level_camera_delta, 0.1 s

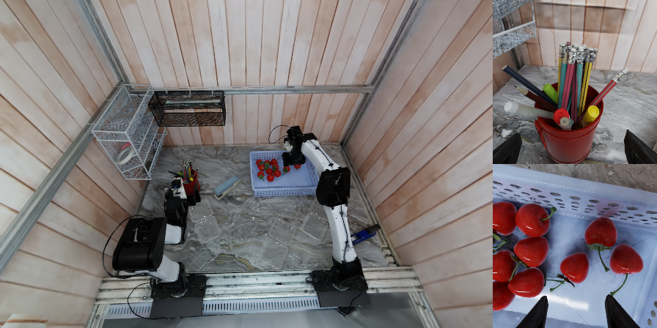R 225 819 666, -6 96 26, 97 0 23, 54. L -282 770 492, -10 17 98, 99 -3 10, 94. Camera 900, 0 78 63, 100 1 0

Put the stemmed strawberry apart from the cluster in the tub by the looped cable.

R498528508502499501499
